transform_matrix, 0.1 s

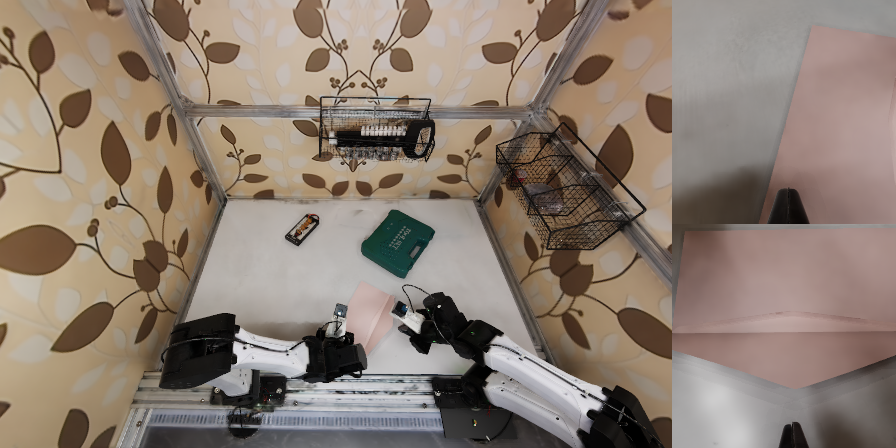R 155 -131 59, 30 54 -78, 87 -49 0, 0. L 157 57 60, 74 -18 -65, -26 -97 -2, 0. Camera -125 61 893, 63 1 -77, 1 -100 0
right matrix: 0.383 0.873 0.303 0.155 0.683 -0.488 0.543 -0.131 0.622 -0.001 -0.783 0.059; gripper: 0.000
left matrix: 0.621 -0.256 0.741 0.157 -0.181 -0.966 -0.182 0.057 0.763 -0.021 -0.647 0.060; gripper: 0.000

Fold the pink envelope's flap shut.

right matrix: 0.373 0.877 0.303 0.160 0.683 -0.481 0.550 -0.130 0.628 0.002 -0.778 0.049
left matrix: 0.627 -0.264 0.733 0.155 -0.181 -0.965 -0.192 0.055 0.758 -0.013 -0.653 0.037
